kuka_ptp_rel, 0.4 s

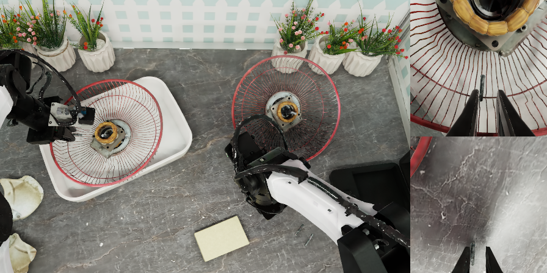R joints 30 111 72 -50 10 86, 311 -159 21, 9 -16 -98, -83 -56 2, 18. L joints 5 132 116 -72 22 100, 458 291 80, 5 -36 -93, -100 5 -7, 18. Camera 72 1 867, 43 -3 -90, -2 -100 2

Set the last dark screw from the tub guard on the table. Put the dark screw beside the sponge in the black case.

R: PTP_REL {A1 0.02, A2 -0.23, A3 -0.08, A4 -0.06, A5 0.00, A6 0.06}
R: GRIP(17.5)
L: PTP_REL {A1 0.08, A2 -0.49, A3 -0.76, A4 0.61, A5 0.19, A6 -0.04}
L: GRIP(18.2)
